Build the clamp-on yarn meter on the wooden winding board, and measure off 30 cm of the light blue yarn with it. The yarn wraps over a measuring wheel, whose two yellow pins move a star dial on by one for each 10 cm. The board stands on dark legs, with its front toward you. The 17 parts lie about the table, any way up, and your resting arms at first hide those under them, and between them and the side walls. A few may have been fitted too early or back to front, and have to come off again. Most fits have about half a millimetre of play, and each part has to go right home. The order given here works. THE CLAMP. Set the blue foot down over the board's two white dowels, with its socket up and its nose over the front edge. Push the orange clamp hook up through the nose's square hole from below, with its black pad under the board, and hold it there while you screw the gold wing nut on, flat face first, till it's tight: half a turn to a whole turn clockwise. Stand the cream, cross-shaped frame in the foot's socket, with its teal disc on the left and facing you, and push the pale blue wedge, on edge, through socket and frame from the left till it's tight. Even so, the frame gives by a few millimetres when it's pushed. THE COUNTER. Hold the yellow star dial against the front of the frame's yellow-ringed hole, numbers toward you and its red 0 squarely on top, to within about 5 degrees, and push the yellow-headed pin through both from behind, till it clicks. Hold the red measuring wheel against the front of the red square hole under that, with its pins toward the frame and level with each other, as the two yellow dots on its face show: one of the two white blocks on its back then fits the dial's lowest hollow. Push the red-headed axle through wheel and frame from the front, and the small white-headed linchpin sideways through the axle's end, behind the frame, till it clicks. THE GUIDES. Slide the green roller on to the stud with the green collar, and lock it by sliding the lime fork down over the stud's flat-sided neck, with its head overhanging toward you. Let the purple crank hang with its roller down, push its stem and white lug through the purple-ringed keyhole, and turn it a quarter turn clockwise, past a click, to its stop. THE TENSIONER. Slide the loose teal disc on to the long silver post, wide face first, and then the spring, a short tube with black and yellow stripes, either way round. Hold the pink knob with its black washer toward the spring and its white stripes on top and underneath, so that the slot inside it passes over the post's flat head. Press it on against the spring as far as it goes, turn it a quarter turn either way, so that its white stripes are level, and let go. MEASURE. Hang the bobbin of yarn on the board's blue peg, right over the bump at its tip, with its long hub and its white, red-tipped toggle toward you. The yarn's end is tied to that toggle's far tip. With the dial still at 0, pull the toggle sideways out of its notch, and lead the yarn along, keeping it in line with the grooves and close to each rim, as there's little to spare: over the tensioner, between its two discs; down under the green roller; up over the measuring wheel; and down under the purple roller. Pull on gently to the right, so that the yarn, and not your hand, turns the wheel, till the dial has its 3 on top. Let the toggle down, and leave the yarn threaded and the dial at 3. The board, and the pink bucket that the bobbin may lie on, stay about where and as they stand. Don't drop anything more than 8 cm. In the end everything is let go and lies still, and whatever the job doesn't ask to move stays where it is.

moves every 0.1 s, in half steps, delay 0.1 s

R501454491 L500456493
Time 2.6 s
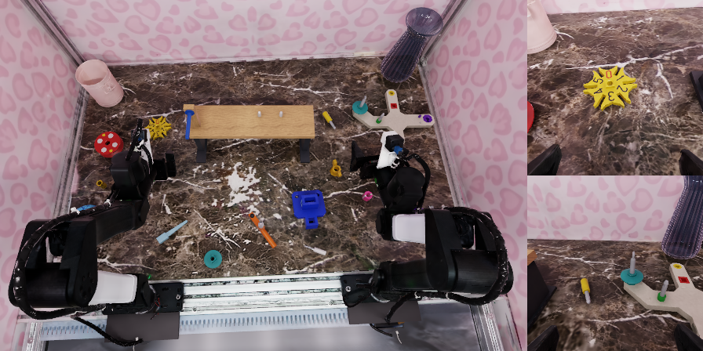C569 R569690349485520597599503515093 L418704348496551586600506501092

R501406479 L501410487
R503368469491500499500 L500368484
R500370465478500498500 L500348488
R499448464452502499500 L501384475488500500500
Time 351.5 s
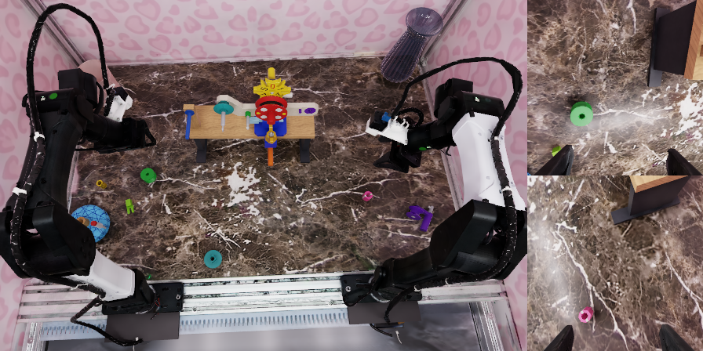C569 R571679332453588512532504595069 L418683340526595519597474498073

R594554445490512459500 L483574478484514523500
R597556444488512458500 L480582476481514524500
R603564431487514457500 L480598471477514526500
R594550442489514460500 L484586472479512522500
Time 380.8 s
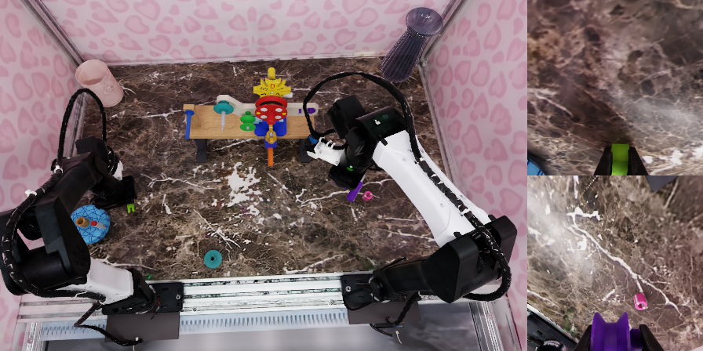C569 R546682318500600500555500584035 L400718312501600499596499529012

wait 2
L504470500503502502490
L507438500505502503490
L527420502519510511490
L543410510535516519490
L560420506542520523490
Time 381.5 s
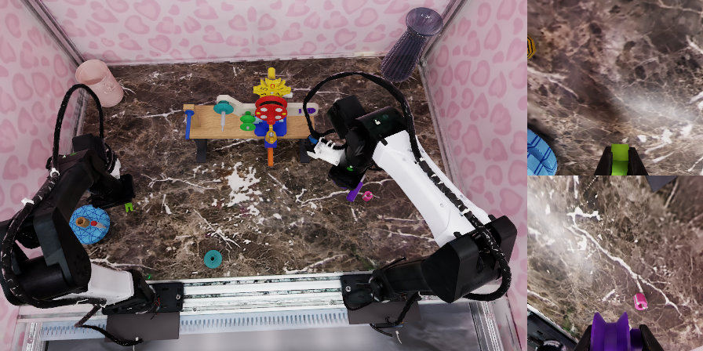C569 R546682318500600500555500584035 L403709313497600507597501525012

L562436498541520525490
L557446502543516526490
L553444509546516528490
L551440517549514527490
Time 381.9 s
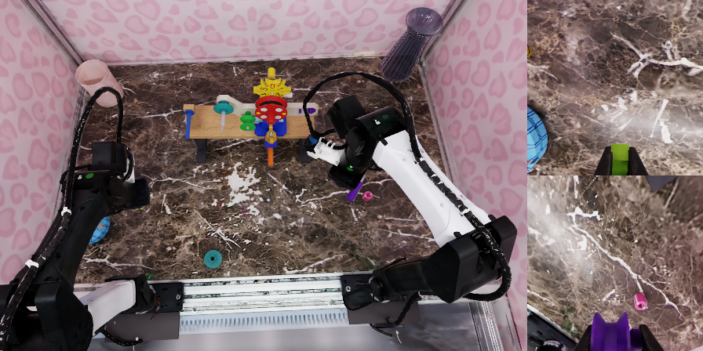C569 R546682318500600500555500584035 L415699311489596526599508512012

L549436520552514527490
L550436521553512525490
L551434520555510524490
L555432524556508523490
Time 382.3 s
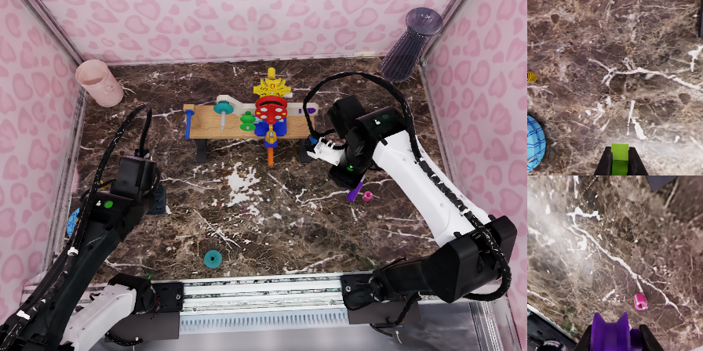C569 R546682318500600500555500584035 L426691311483586548598519501012

L559428526560506520490
L559430529562504514490
L559430529562500510490
L542438528553496502490
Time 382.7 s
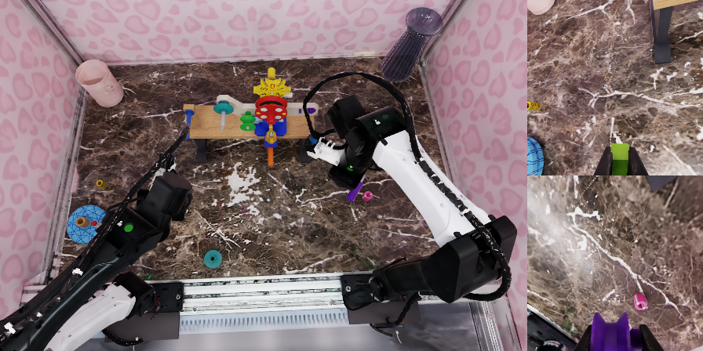C569 R546682318500600500555500584035 L440682313483569570596529495012

L547438531553496497490
L556440532553496495490
L558446528548498494490
L565446528549498488490
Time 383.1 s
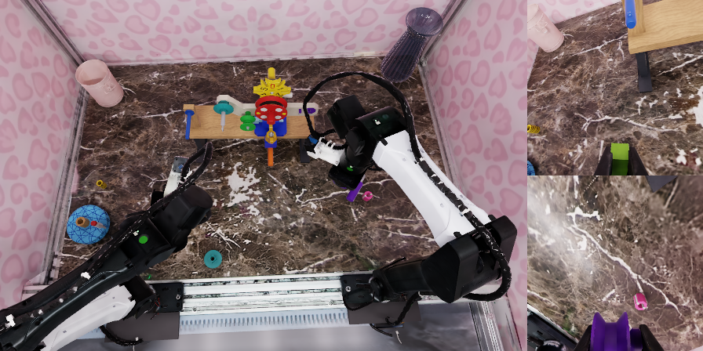C569 R546682318500600500555500584035 L448677316484557581595531497012

L567442529552498485490
L566444526548498482490
L570442527549500481490
L574438529550500479490
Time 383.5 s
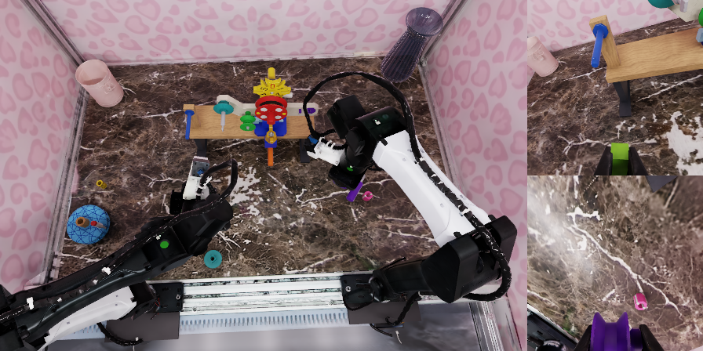C569 R546682318500600500555500584035 L459673319489542590596527500012

L570442524547500480490
L573436526549502478490
L575432527550502476490
L570432524548502475490
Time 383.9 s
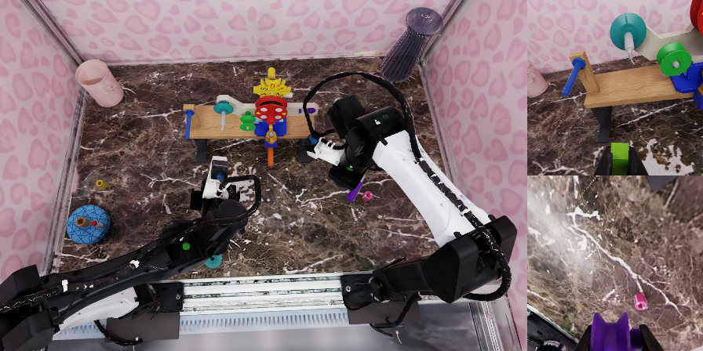C569 R546682318500600500555500584035 L471670323494525597597522500012

L563432539543502472490
L555430552539502470490
L550430561536502468490
L540430550532504470490
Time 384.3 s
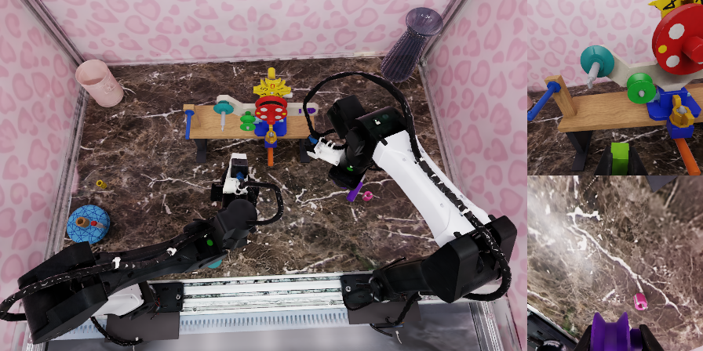C569 R546682318500600500555500584035 L481668330496512599598517502012

L531432545528504470490
L523440540523506474490
L521450543520504479490
L518458536518506483490
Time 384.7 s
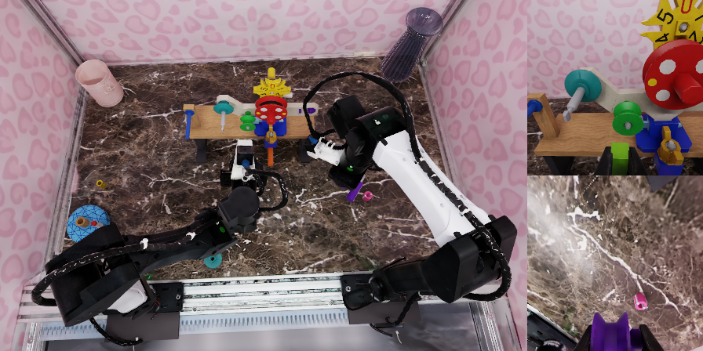C569 R546682318500600500555500584035 L485664337497505600600509503012

L516464528516506486490
L513466522513506487490
L509466520512504488490
L506468520511504490490
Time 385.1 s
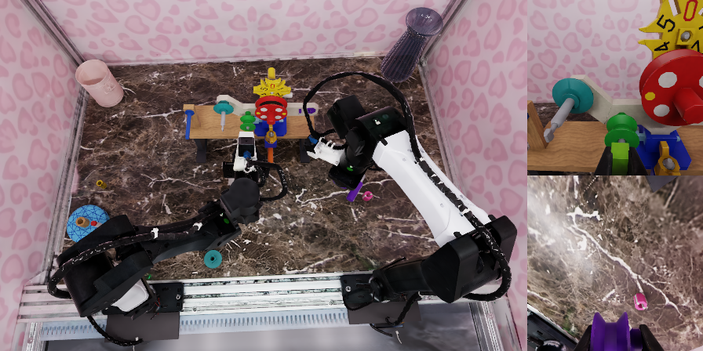C569 R546682318500600500555500584035 L486664341498503600600506502012

L505472519511504490490
L505474519511504490490
L506472513511504490490
L506470509511504490490
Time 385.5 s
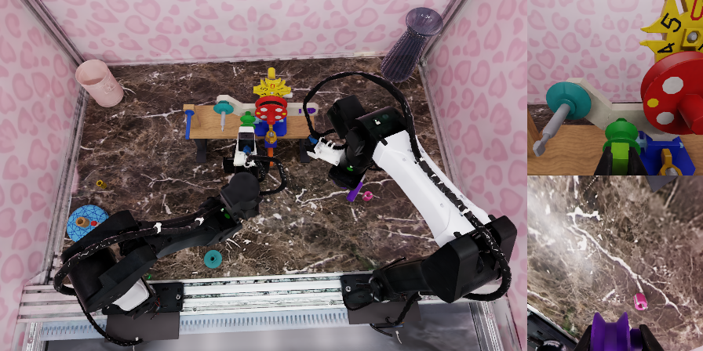C569 R546682318500600500555500584035 L486665344498503600600506502012

L505468503511504490490
L505466503511502490490
L503468502511502490490
L503468502511502490490
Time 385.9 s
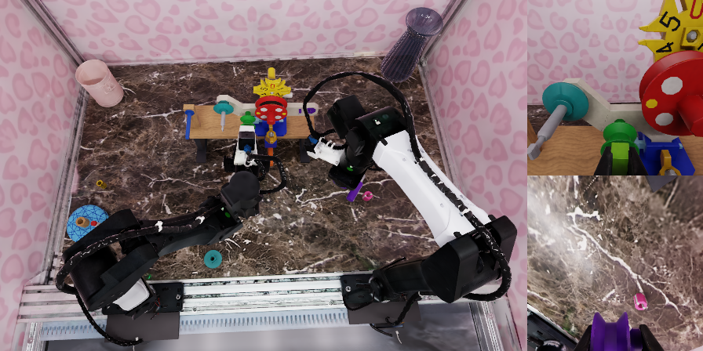C569 R546682318500600500555500584035 L486665344498502600600505501012

L502472501510502492490
L502480501506502494490
L502486501
L500492500
